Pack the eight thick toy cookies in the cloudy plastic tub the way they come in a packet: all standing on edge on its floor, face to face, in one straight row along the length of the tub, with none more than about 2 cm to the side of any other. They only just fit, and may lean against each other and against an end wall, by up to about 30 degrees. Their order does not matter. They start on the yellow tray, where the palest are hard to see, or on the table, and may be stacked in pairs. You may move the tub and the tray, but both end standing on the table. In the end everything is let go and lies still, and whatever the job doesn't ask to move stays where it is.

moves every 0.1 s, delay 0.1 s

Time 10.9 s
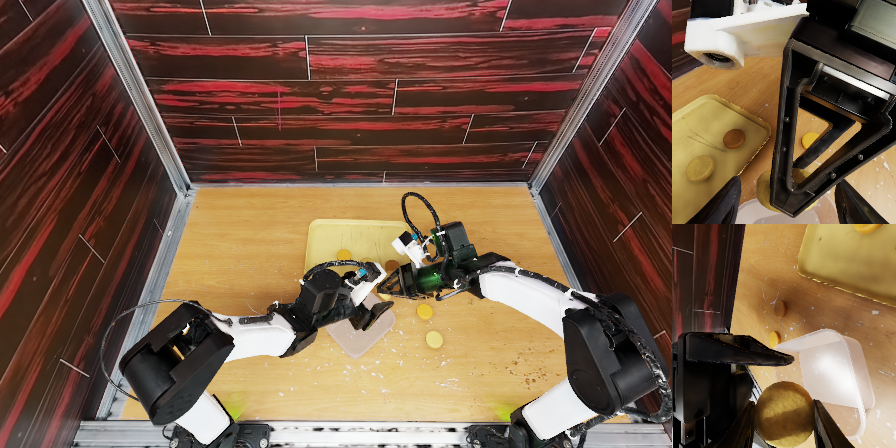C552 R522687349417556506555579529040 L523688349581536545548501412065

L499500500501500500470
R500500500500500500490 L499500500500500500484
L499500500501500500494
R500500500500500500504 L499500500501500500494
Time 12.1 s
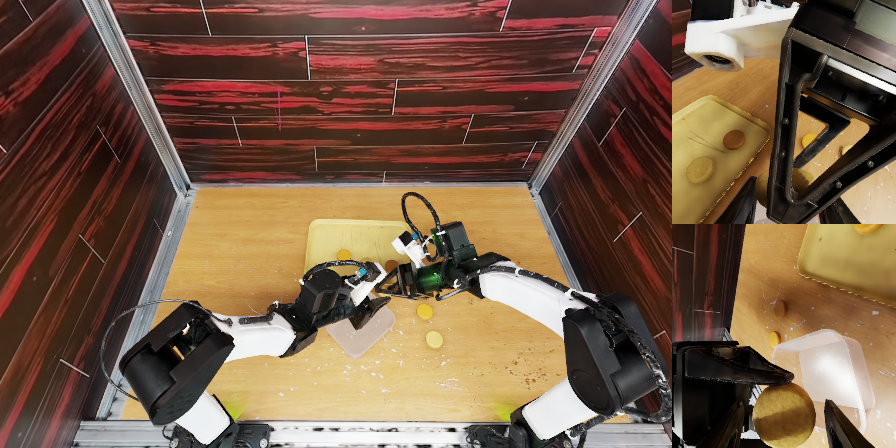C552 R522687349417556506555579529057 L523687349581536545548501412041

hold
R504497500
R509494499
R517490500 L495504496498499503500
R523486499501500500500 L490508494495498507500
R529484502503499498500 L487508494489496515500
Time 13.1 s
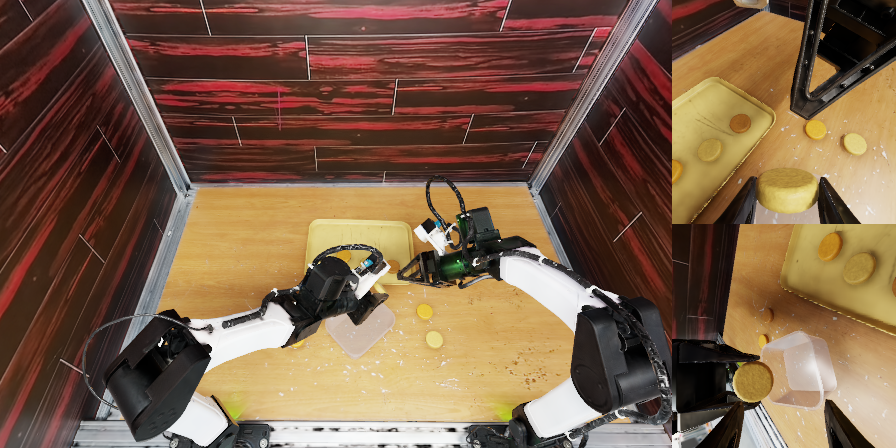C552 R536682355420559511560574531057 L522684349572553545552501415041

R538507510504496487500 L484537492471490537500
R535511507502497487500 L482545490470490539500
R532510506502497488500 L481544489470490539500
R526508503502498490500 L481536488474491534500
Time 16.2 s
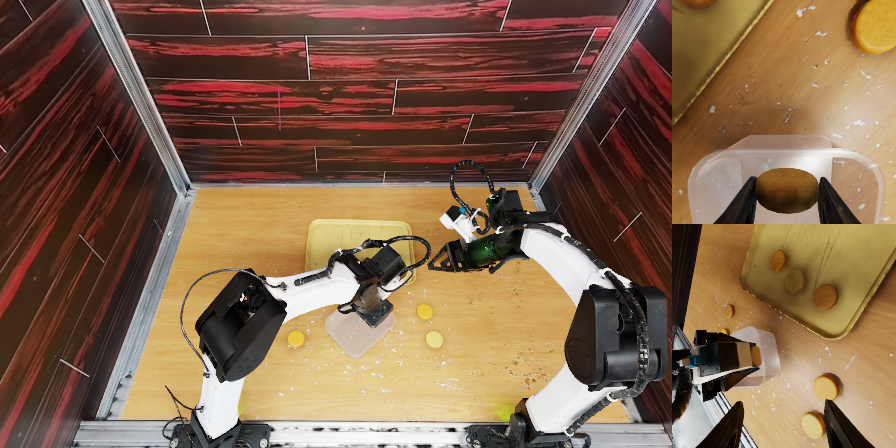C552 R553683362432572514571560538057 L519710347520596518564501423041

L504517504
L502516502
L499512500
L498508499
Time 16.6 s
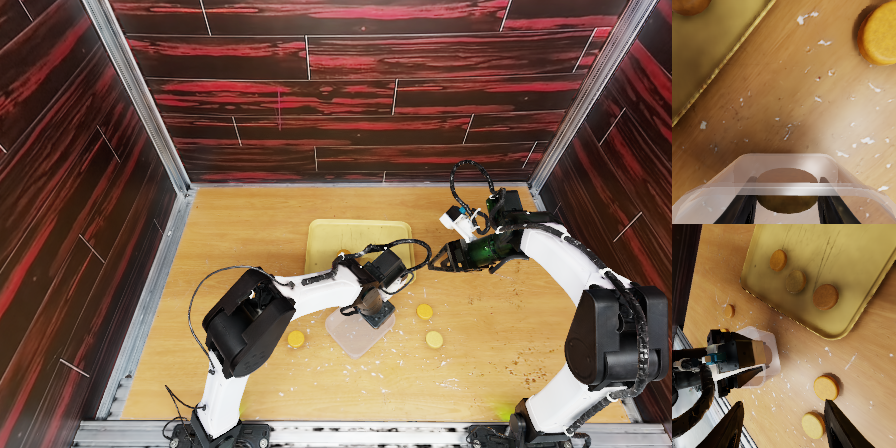C552 R553683362432572514571560538057 L521714348522596520564501423041

L498506499
L497506499
L497506498
L497506498
L497506498
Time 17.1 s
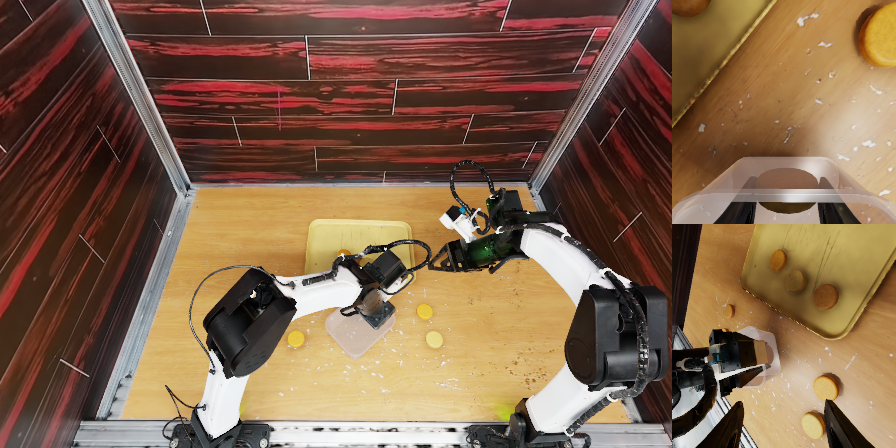C552 R553683362432572514571560538057 L521715348522595520564501423041

L498504499
L499503499
L499501500
hold
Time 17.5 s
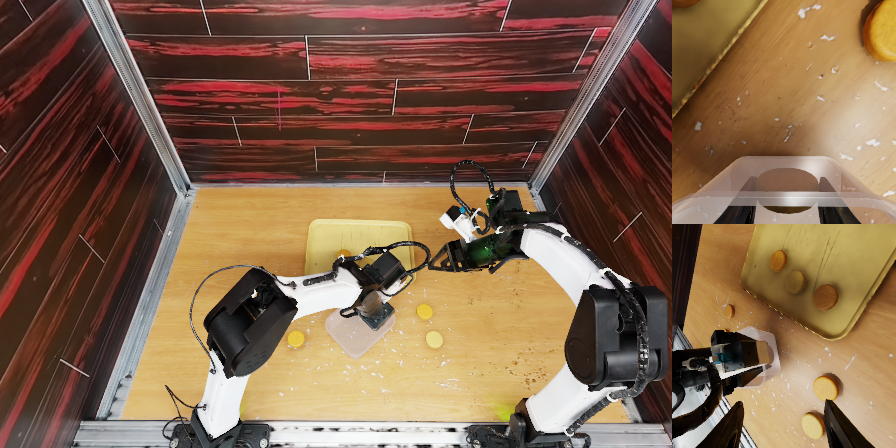C552 R553683362432572514571560538057 L521716348522596520564501423041

L499501500500500500514
hold
hold
L500499500500500500490
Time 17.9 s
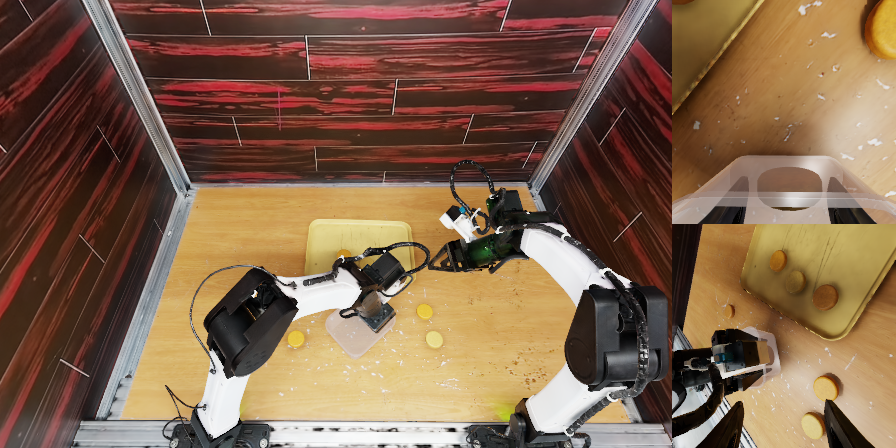C552 R553683362432572514571560538057 L520716348522596519564501423054

L500499501500500500490
L500499501500500500494
hold
hold
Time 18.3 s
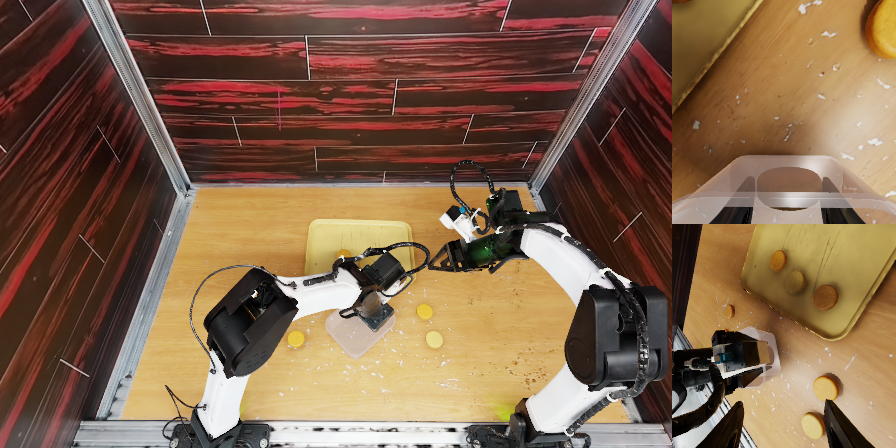C552 R553683362432572514571560538057 L520716348521596519564501423044

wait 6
L500486500
L500474499
L498454499
L495438498502500497500
L472437496506502492500
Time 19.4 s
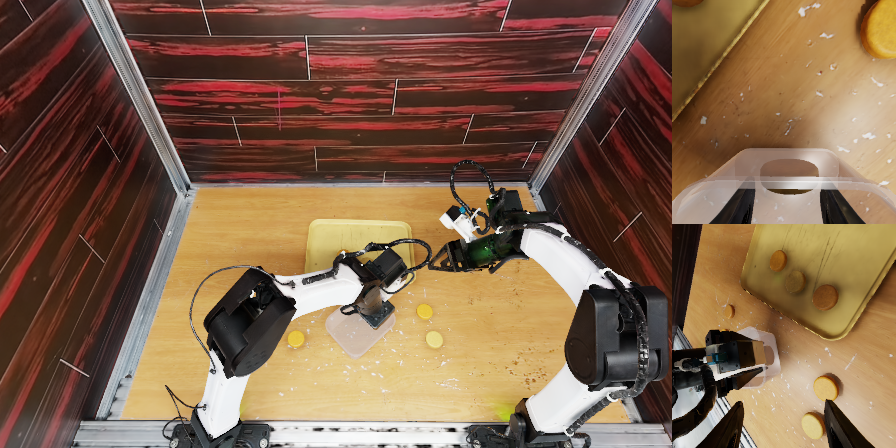C552 R553683362432572514571560538057 L520712348520596518564501423044

L451441494509504487500
R487501499501499497500 L432457492512506484520
R473503497503498494500 L428468496513507481520
R452508494505496490500 L435474497516509479511
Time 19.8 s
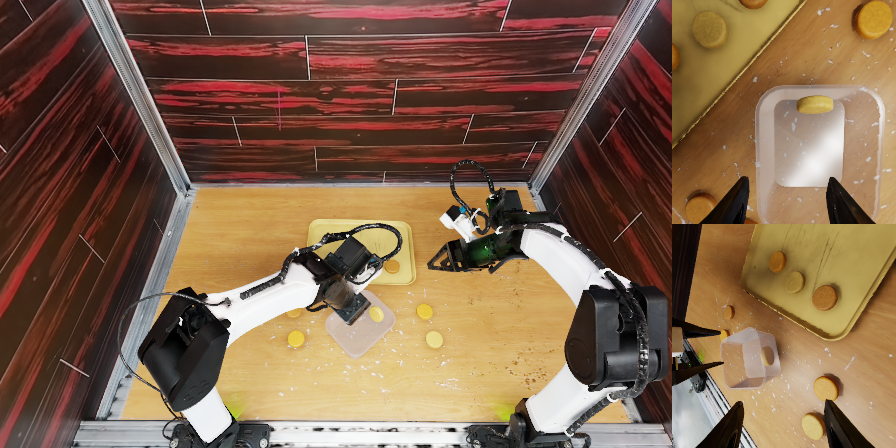C552 R552683362432572514571559538057 L502697346529593525564500423058

R436512492506495486500 L441472498517512478500
R430517495508497483500 L444470498519514477500
R430520500509500482500 L444469496520515477500
R431525505510502481500 L445471492520517477500
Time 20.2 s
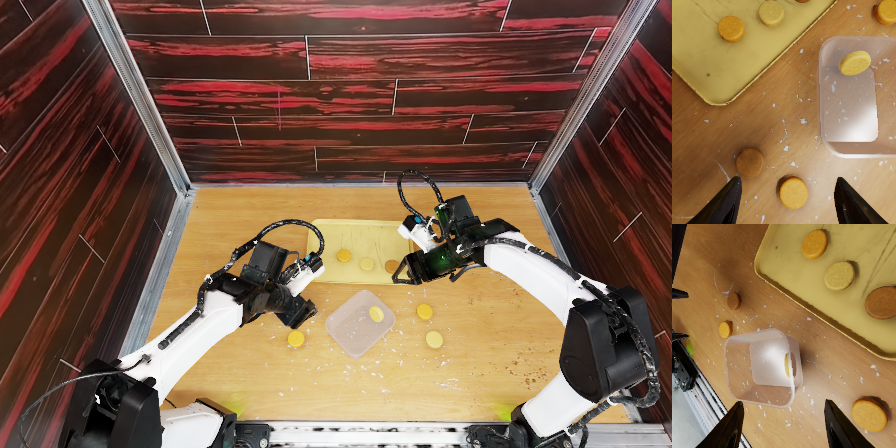C552 R530686355440579510572549550057 L476691346545582535565498424064

R430529510510503481500 L446473488520519478500
R430531510511502481500 L450474484519520479500
R430531509512502482500 L454475480519521479500
R431532508512502482500 L468474483519521480500
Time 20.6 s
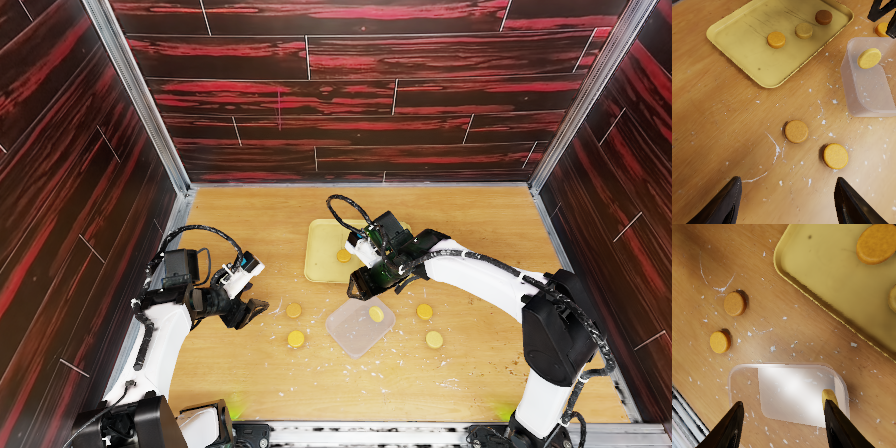C552 R505694353454588512576532557057 L450687347559568544562496422064

R432535506512501482500 L478471486520519482500
R437539503511501482500 L498474488517515487500
R443543500509501481500 L509477489513511491500
R458540500508501482500 L513480492510506494500
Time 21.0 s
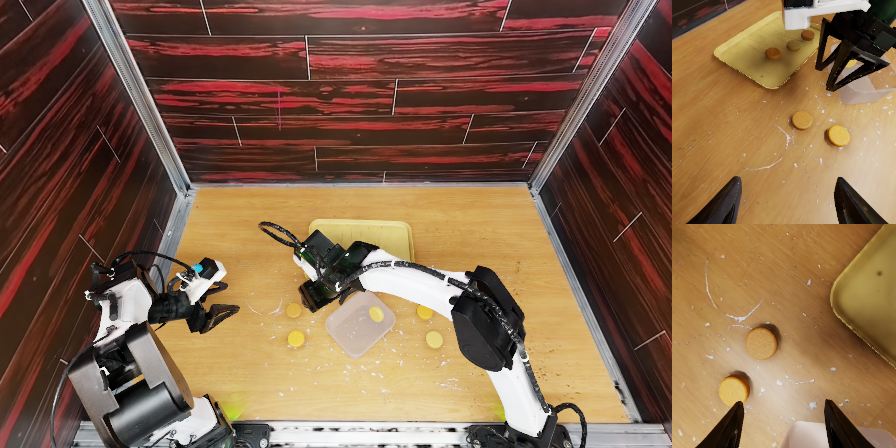C552 R479703352465592519576516563057 L439684345573555541551498414064

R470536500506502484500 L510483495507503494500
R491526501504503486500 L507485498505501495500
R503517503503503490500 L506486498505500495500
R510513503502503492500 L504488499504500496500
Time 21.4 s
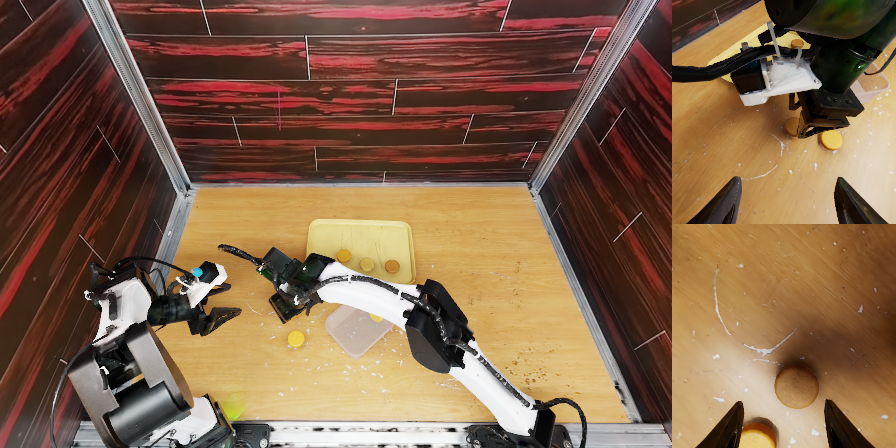C552 R467711352474594523576505565057 L441682344576551540547500412064

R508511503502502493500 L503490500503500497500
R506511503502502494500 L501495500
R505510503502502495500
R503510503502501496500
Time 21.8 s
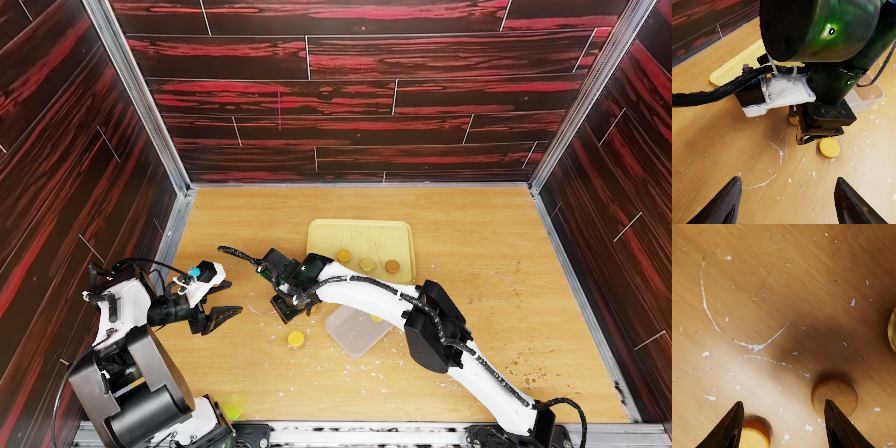C552 R468711352478595524577502564057 L442680343578547542547501412064

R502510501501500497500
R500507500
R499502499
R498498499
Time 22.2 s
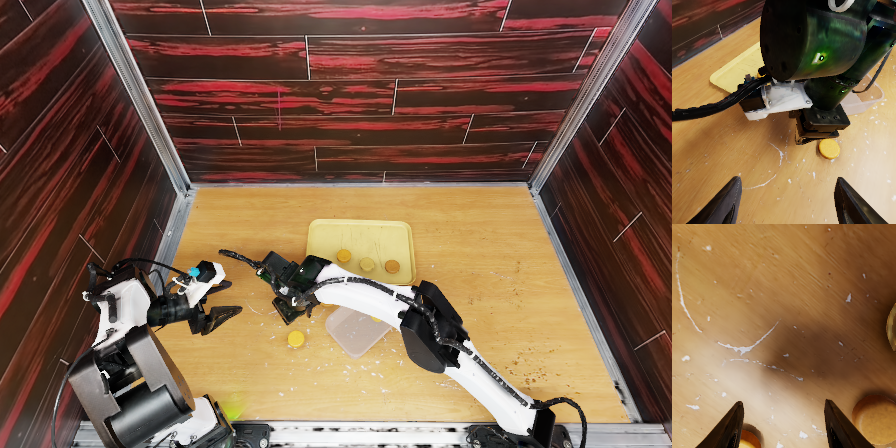C552 R470714353482595525578499563057 L442679343578547542547501412064

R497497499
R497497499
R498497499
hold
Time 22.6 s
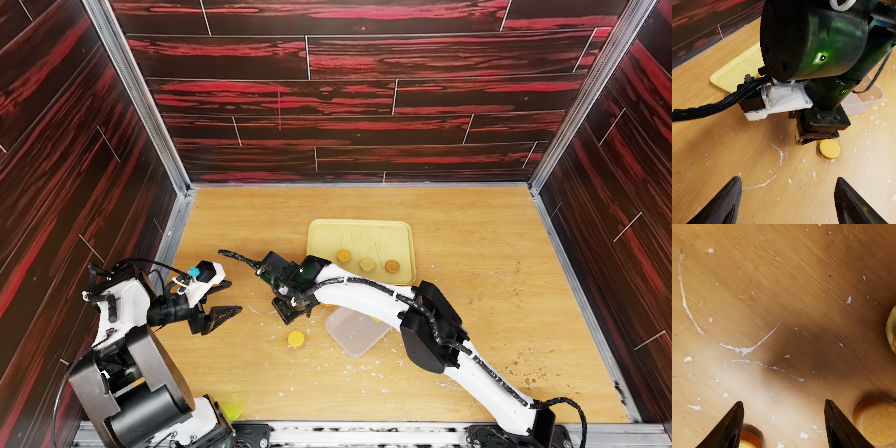C552 R469714353481595525578499563057 L442679343578547542547501412064

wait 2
R512500504498500499500
R524500509496500497500
R540499515494500495500
R551493521492500495500
R551484523493500497500
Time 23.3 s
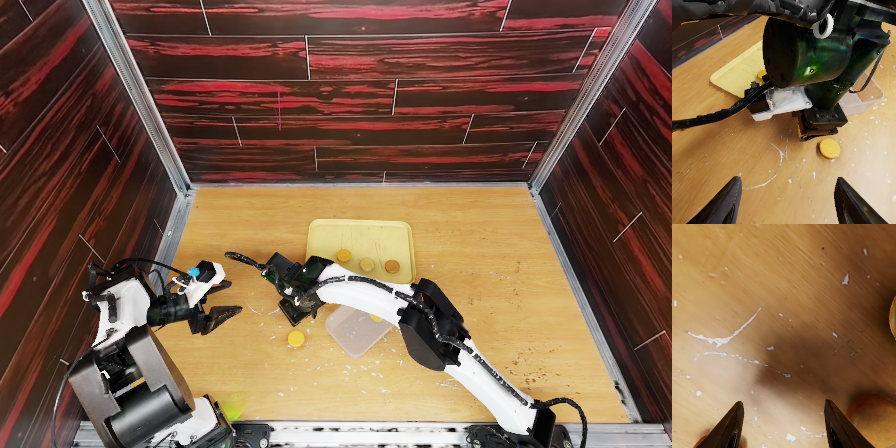C552 R476719354487597521577497563057 L442679343578547542547501412064

R545479519494499498500
R525488509496497500500
R510499501497497501500
R500506495497496501500
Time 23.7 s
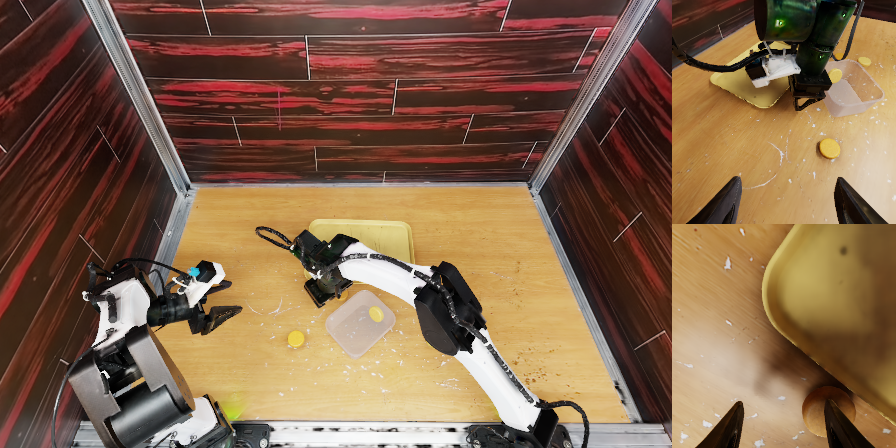C552 R489717362491598517579497561057 L442679343578547542547501412064

R497507496498497502500
R497507497498498502500
R497509497498498502500
R498509496498498502500
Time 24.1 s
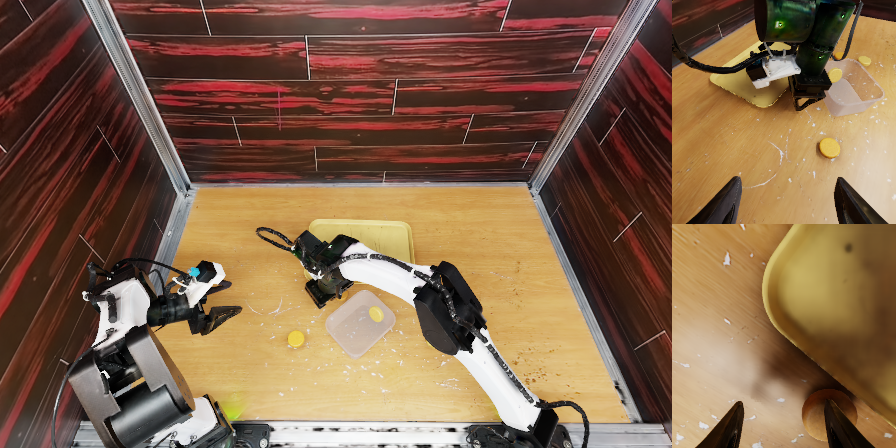C552 R489718362491598517579497562057 L442680343577548542547501412064

R500509495497498501500
R500509495497498501500
R500508495497498501500
R500508495497498501500
R500508495497498501500
R500508495497499501500
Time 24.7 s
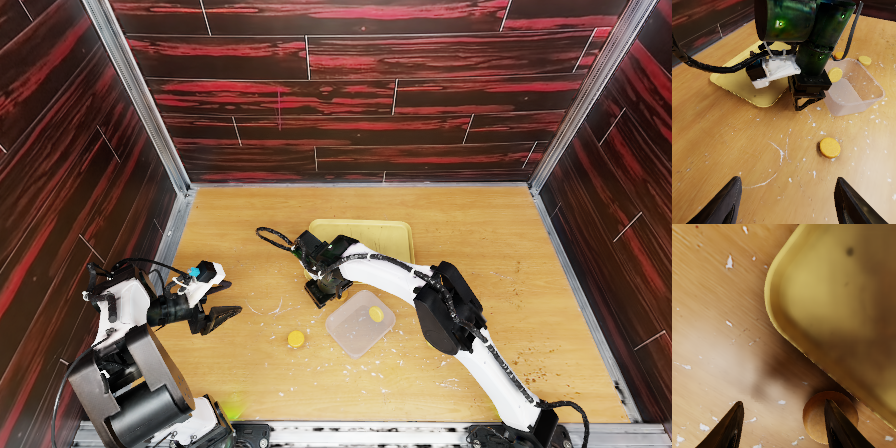C552 R489718362490598517578497562057 L442680344577548542547501412064

R500508495497499501500
R500508495497499500500
R500508495497499500500
R500508495497499500500
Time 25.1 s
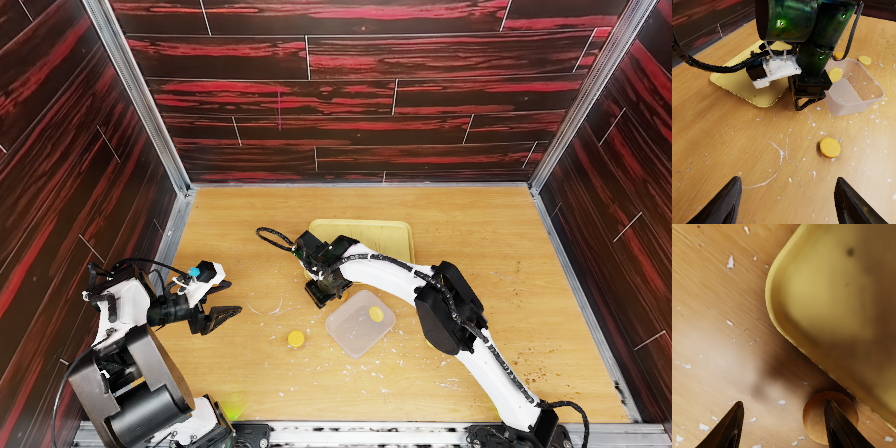C552 R489718362490598517578497562057 L442680344577548542547501412064

R500508495497499500500
R500508495497499500500
R500497495497499500500
R500486495497499500500
R503480497495505500500
R506475499494510499500
R511481503493516497500
R517494503490521495500
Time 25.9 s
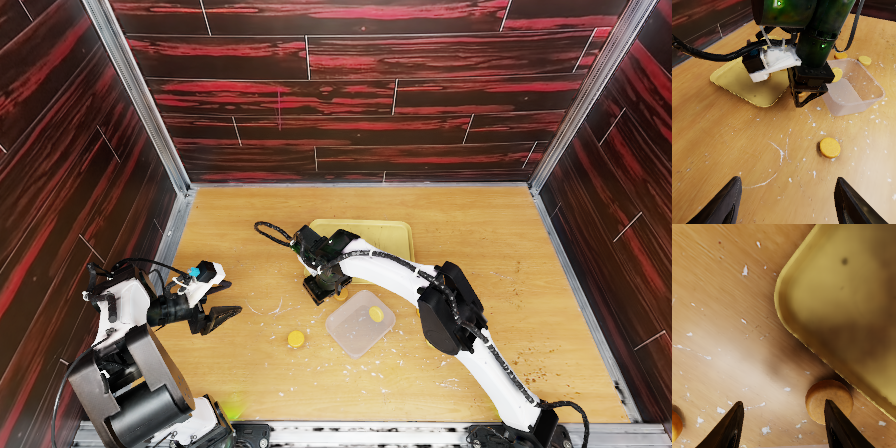C552 R488712362488598516580500561057 L442680344577548542547501412064

R523505502488524492500
R528510502487527491500
R528507502487527492500
R526503501488527493500
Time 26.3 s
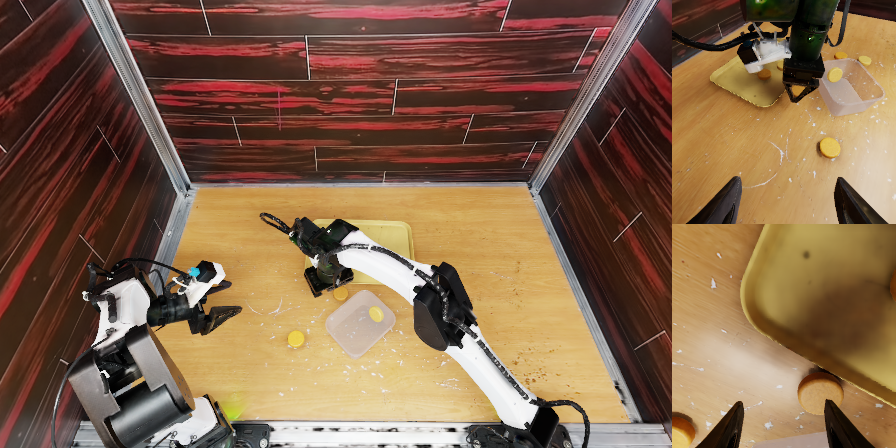C552 R490712364494599509590501544057 L442680344577548542547501412064

R522500501489525494500
R521499500490522494500
R518500496492516494500
R517501493493510494500
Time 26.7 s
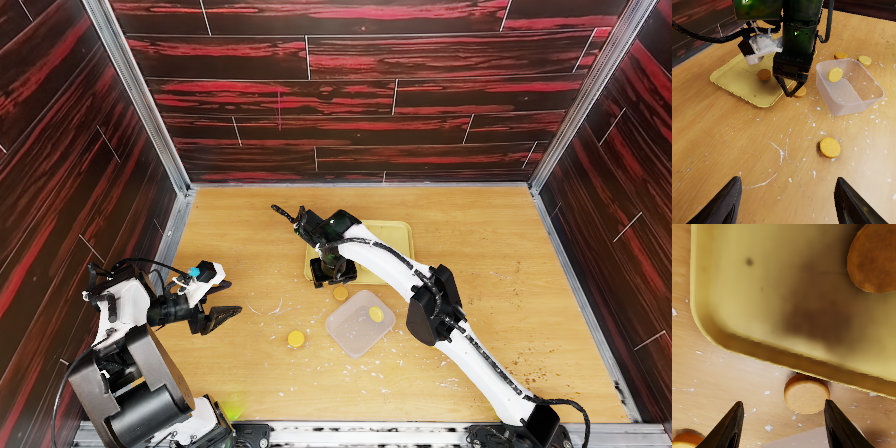C552 R493713367496600504597503524057 L442680344577548542547501412064

R515500492495507494500
R511499495496505496500
R509499497498504497500
R508499498498503497500
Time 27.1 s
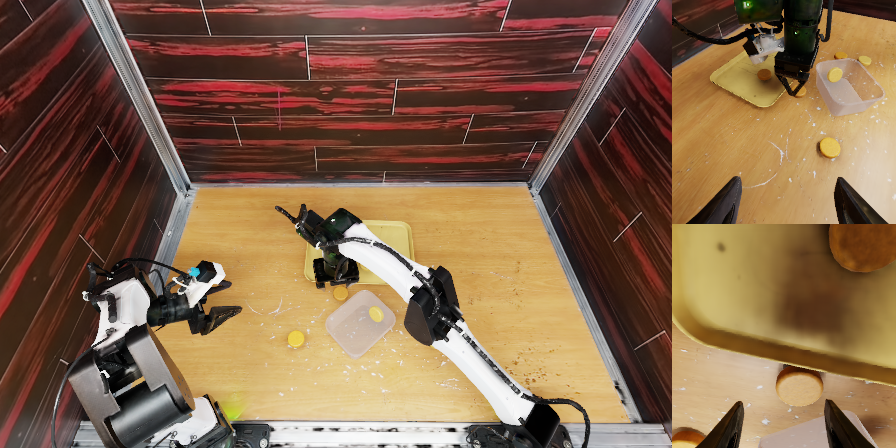C552 R495713366499600500598501519057 L442680344577548542547501412064

R508500498498502497500
R506498500
R504500501
R503501501
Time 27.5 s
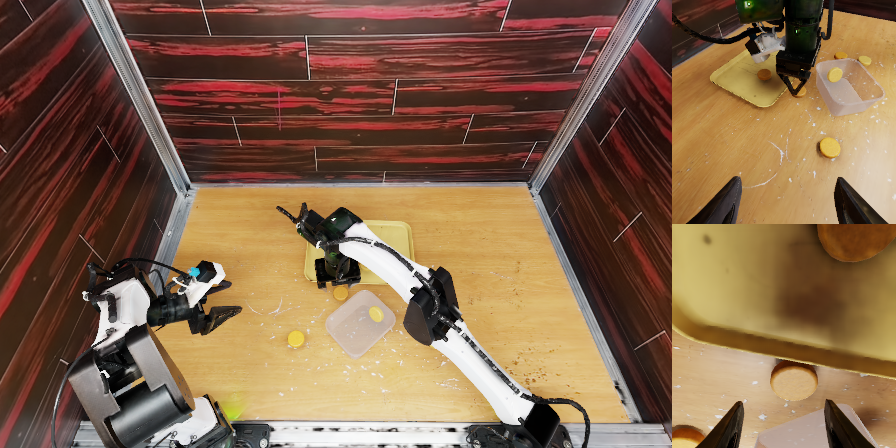C552 R496712365501600498599500517057 L442680344577548542547501412064

hold
hold
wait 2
R502509501
R504517501
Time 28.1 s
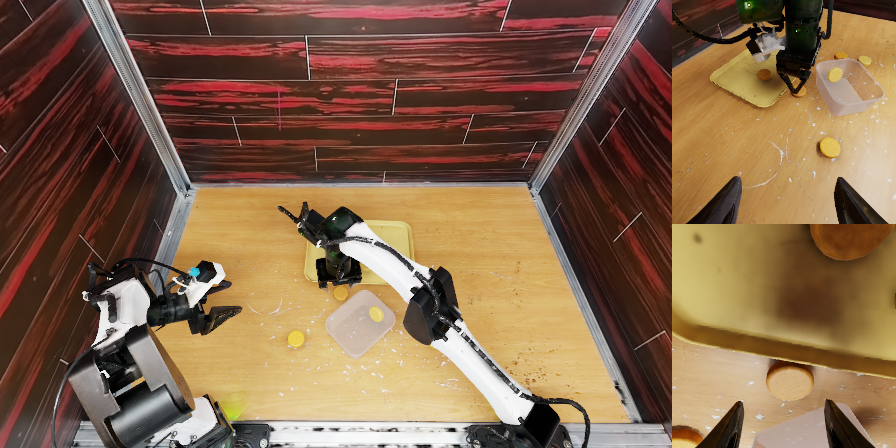C552 R497713365501600497599499517057 L442680344577548542547501412064

R504517502
R495501509506500506500
R492497510507500506500
R493498510506500505500
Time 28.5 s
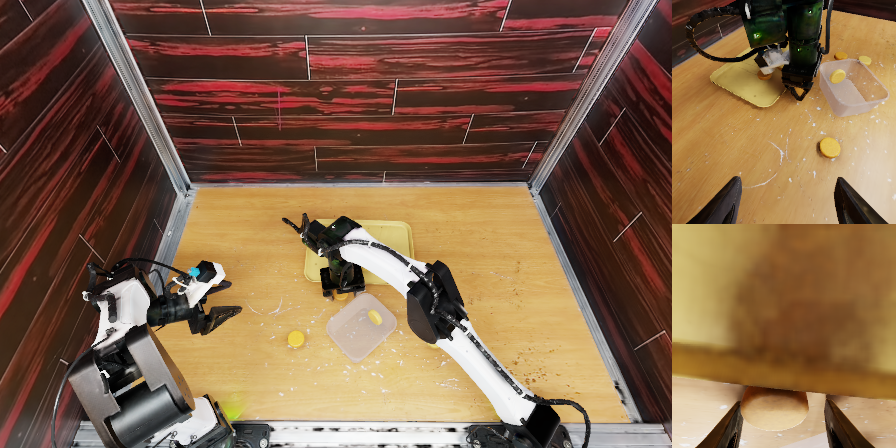C552 R500721363505600493599496516057 L442680344577548542547501412064

R493498509505499504500
R494498508504499504500
R496497507504499503500
R497497506503500502500
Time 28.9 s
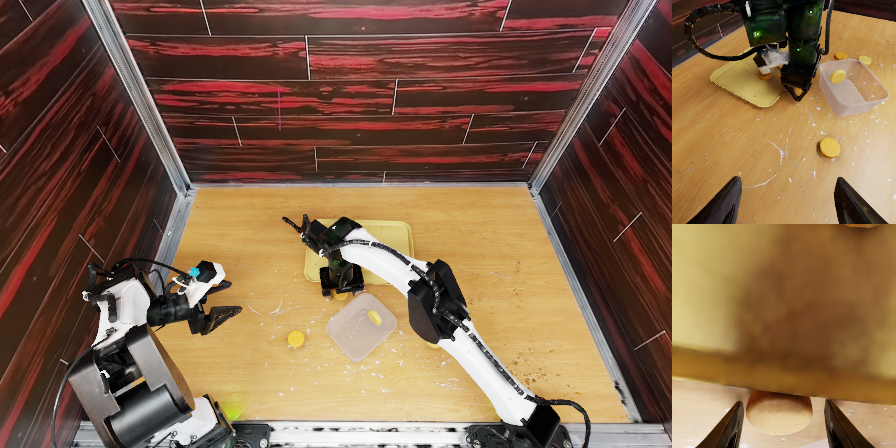C552 R499721363503600495599497516057 L442680344577548542547501412064

R497497506503500502500
R497497506503500502500
R497497506503499502500
R498497504503499502500
R499497503
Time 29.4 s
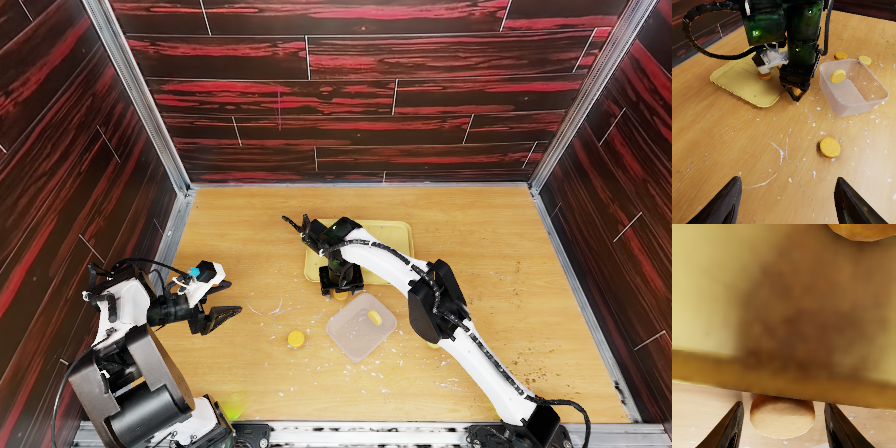C552 R499721364502600496599499516057 L442680344577548542547501412064

R500497502
R500497502
R501497499
R501497498
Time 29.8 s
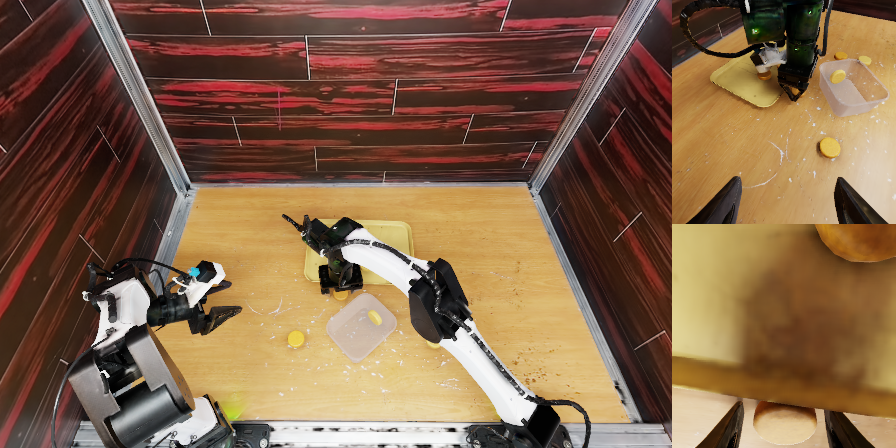C552 R498721366501600499599500516057 L442680344577548542547501412064

R501497497
R501497497
R501497497
R501497497
R501497497
R501498497499500499476
R501497498499500500476
R500498499499500500487
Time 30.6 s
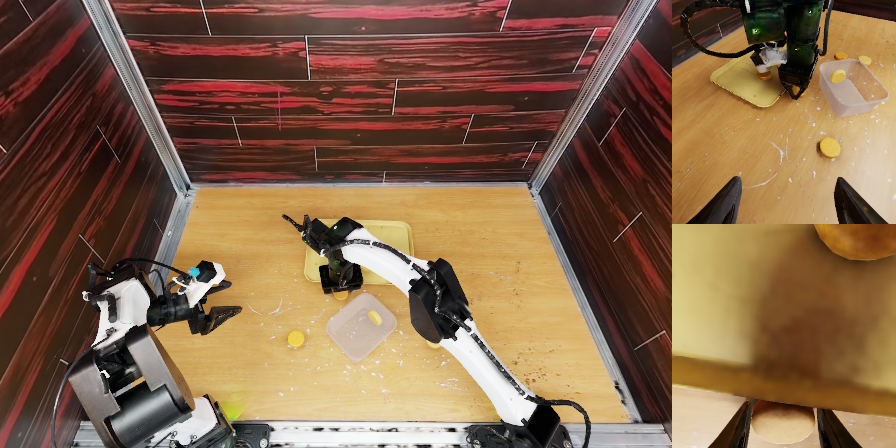C552 R499721365501600498599499517043 L442680344577548542547501412064

R498498500500500501493
R498498501500500501493
R497498501500500501493
R497485501500500503490 L513500501
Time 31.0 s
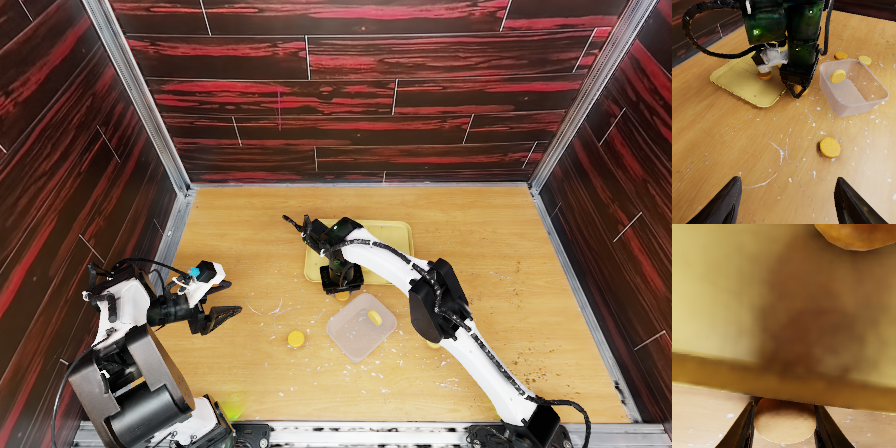C552 R499721365502600498599498517040 L442680344577548542547501412064

R497472501499499504490 L525501501
R500457499497498508504 L547502501
R503444497496497511500 L562501503
R515451489492493517500 L568501508500496500500
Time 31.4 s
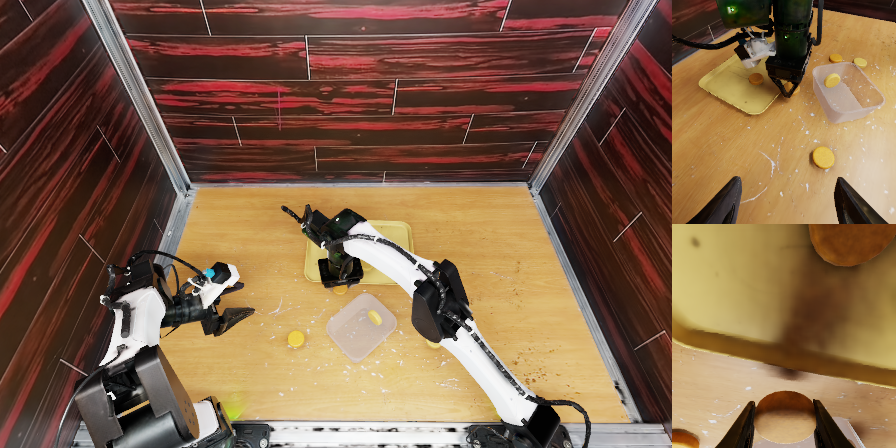C552 R498712366497600498598503518040 L452681342579548539544502410064

R523457483489490524490 L567500515500493499500
R526468478488488531490 L566499522500490499500
R519474483489487537504 L566498526501487498500
R512481486491486540500 L566495528503486498500
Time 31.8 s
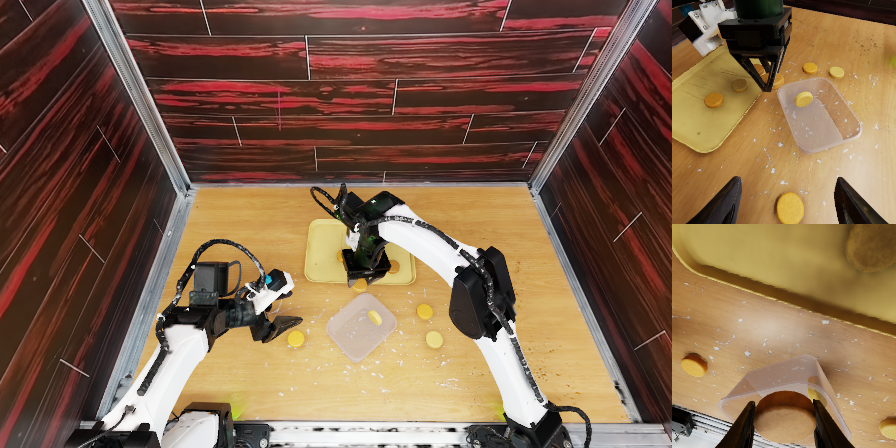C552 R510698359480597485595523521040 L478683338580551531537499407064

R508483484490484541500 L567494529504485497500
R509482481490483540490 L568493529505485497500
R510478480491484540490 L569489529507486496500
R508479481492486536504 L565482534509487494500
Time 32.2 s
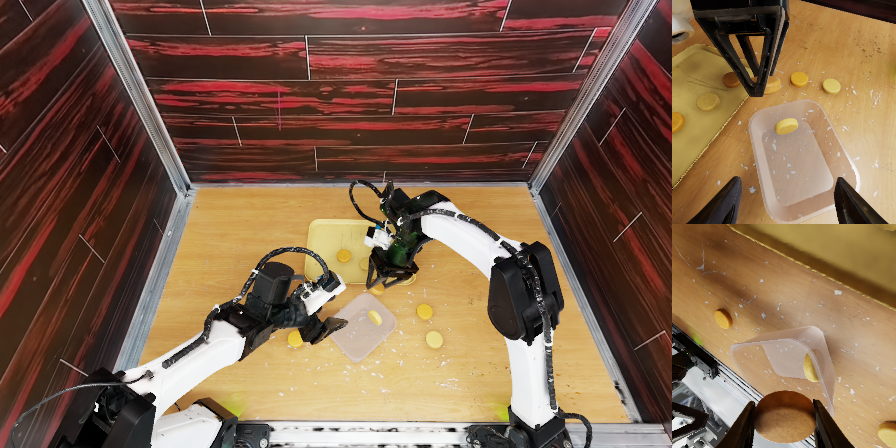C552 R519693354451583472579555526040 L501689338577556530538496408064

R506480481493488531500 L560480536511488493500
R499484485495491523500 L546484535510489493500
R496489487496494515490 L536488531509491493500
R494493490497496510490 L522486523508493493500
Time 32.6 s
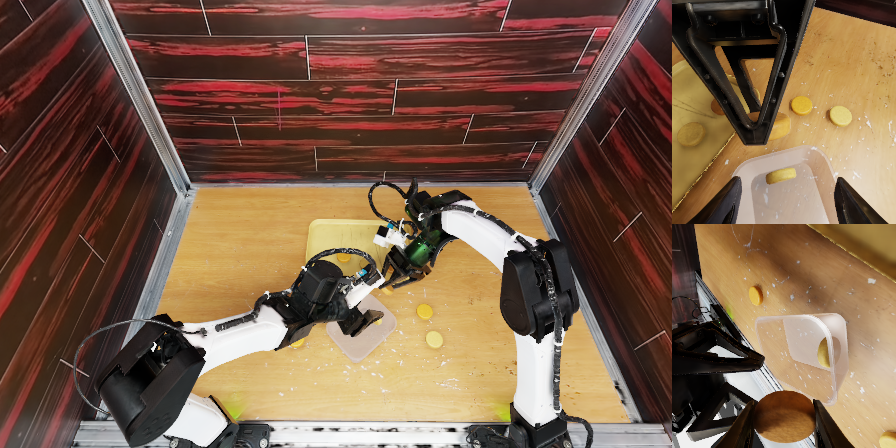C552 R523688352436568464561573530040 L519691344575556535543498410064

R495496492497498507504 L514483517508495493500
R495498493496499506500 L509479512508496493500
R496498494496500505500 L509480509507497493500
R496498496497500504490 L508481508507497494500
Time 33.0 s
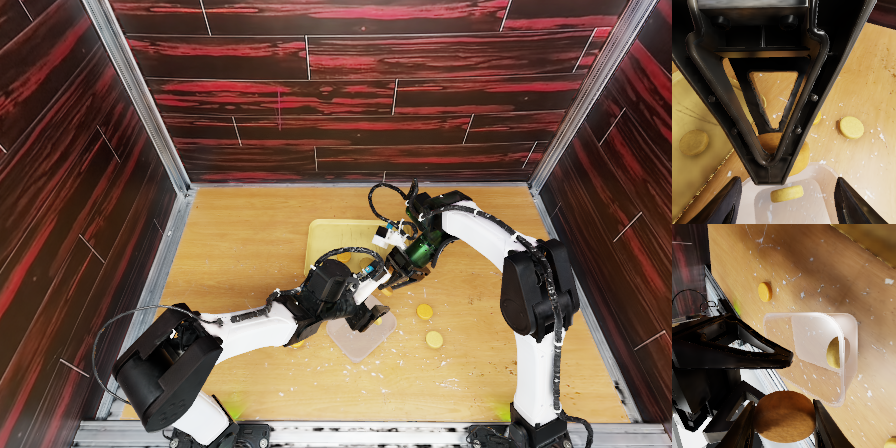C552 R522687351434565462557576531040 L521692347574555538546499411064

R497499498498500502490 L508482507506498494500
R499500499499500501504 L507484506506498495500
L505487506504499496500
L503491504503499497500
